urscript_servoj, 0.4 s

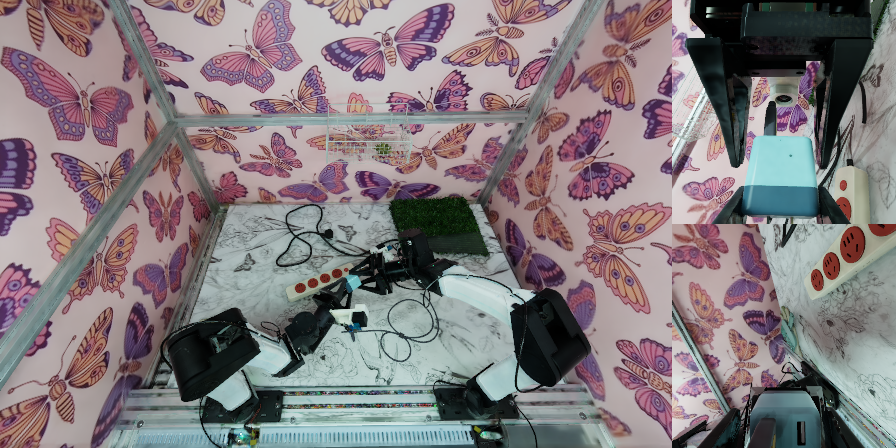R joints 29 90 54 -3 -52 70, 277 0 179, 3 92 -38, -24 -36 -90, 53. L joints -56 89 15 76 -22 65, 259 33 168, 83 -56 2, -23 -38 -90, 40. Camera -121 60 871, 66 0 -75, -1 -100 0
servoj([0.5051, 1.5670, 0.9426, -0.0596, -0.9163, 1.2244]) # right
rq_move(108) # right
servoj([-0.9763, 1.5610, 0.2570, 1.3302, -0.3833, 1.1329]) # left
rq_move(143) # left

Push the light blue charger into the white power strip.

servoj([0.5049, 1.5786, 0.9401, -0.0443, -0.9173, 1.2273]) # right
rq_move(219) # right
servoj([-0.9763, 1.5611, 0.2570, 1.3317, -0.3845, 1.1327]) # left
rq_move(255) # left
